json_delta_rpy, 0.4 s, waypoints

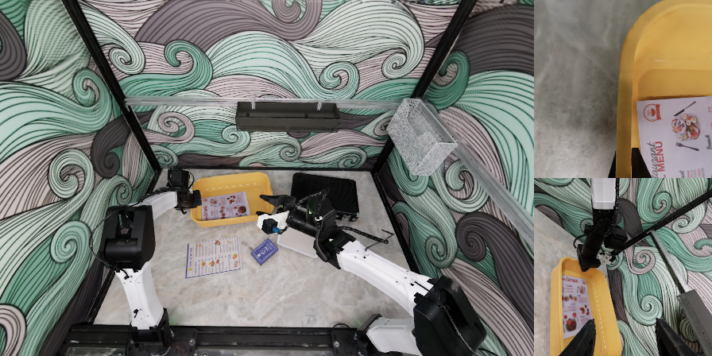R 313 13 294, 47 88 -9, 51 -18 84, 51. L 495 315 53, 51 0 -86, 18 -98 11, 6. Camera -76 -2 852, 67 0 -74, 1 -100 1

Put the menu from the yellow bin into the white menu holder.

{"right": {"position": {"x": 0.0, "y": 0.0, "z": -0.4}, "rotation": {"roll": -0.1, "pitch": 0.1, "yaw": 0.0}, "grip": 0.55}, "left": {"position": {"x": -41.4, "y": 23.0, "z": 177.7}, "rotation": {"roll": 22.5, "pitch": 3.6, "yaw": -7.9}, "grip": 0.00}}
